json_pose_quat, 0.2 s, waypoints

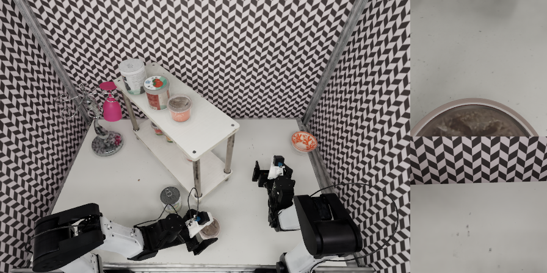R 377 -297 127, 98 -4 -18, -4 -100 0, 90. L 153 -58 70, 33 -83 -45, -93 -37 -1, 81. Camera -107 -48 883, 64 0 -77, 0 -100 -1
{"right": {"position": [0.377, -0.297, 0.127], "rotation": [0.010, 0.768, -0.015, 0.641], "gripper": 0.090}, "left": {"position": [0.153, -0.058, 0.070], "rotation": [0.292, 0.703, -0.480, 0.436], "gripper": 0.081}}

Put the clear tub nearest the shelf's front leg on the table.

{"left": {"position": [0.157, -0.061, 0.071], "rotation": [0.306, 0.695, -0.461, 0.460], "gripper": 0.040}}
